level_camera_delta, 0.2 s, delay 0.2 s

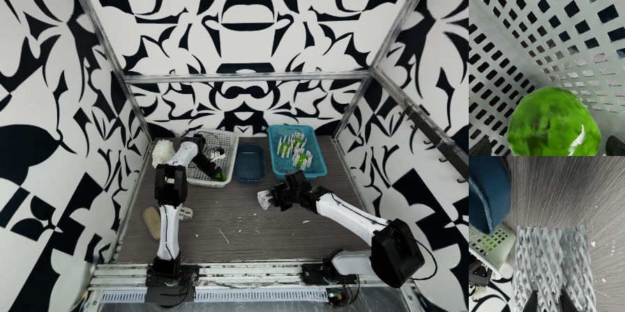R 148 789 403, -57 75 33, 26 54 -80, 18. L -96 844 561, 51 85 -9, 58 -42 -70, 88. Camera 907, 0 78 63, 100 0 0

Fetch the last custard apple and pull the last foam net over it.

R500500500500500500494 L504508498499502500499
